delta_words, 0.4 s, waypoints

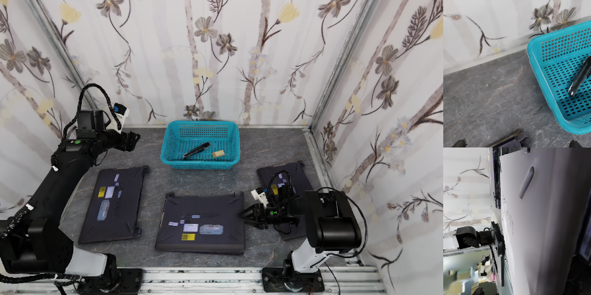R 85 813 328, -95 30 4, 30 95 3, 51. L -342 598 560, 18 59 78, 95 12 -31, 78. Camera 885, 1 77 64, 100 -1 0

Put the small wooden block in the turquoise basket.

R right 29 down 8 near 15 tipnear 4 ccw 1 tipright 7 open 8 L up 1 away 1 tipaway 0 open 1
